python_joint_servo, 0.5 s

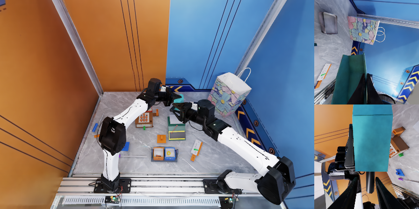R joints 32 74 59 -2 -17 99, 332 -38 310, 62 73 -28, -36 -5 -93, 38. L joints -30 114 101 -9 47 -84, 422 -73 300, 20 -94 -26, 22 -22 95, 4. Camera -124 54 879, 64 1 -76, 1 -100 0
right.servo_j([0.567, 1.290, 1.025, -0.031, -0.294, 1.730])
right.gripper.move(0.038)
left.servo_j([-0.516, 1.992, 1.758, -0.150, 0.821, -1.461])
left.gripper.move(0.004)

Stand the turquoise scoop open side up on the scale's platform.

right.servo_j([0.409, 1.124, 0.952, -0.148, -0.334, 1.713])
left.servo_j([-0.563, 2.038, 1.915, -0.461, 0.657, -1.109])
left.gripper.move(0.000)
